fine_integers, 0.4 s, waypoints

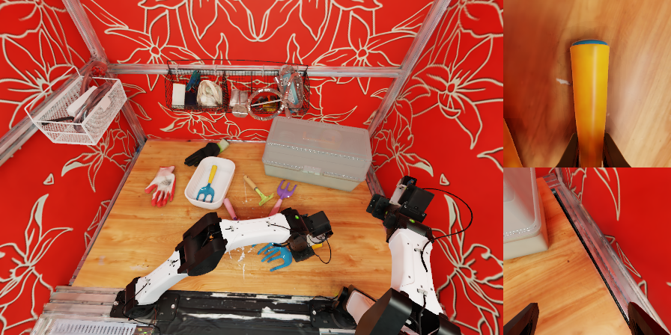R 289 -466 161, 67 -34 -66, -46 -89 0, 80. L 186 -192 14, 8 -23 -97, -94 -33 0, 19. Camera -98 -34 794, 65 3 -76, 4 -100 -1
28851,-46596,16131,26204,-6326,11886,7965,18641,-19208,1444,24336,-17220,3091,1942

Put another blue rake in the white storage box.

28838,-46588,16113,26202,-6326,11888,8060,18076,-17994,8467,24338,-17249,3084,0
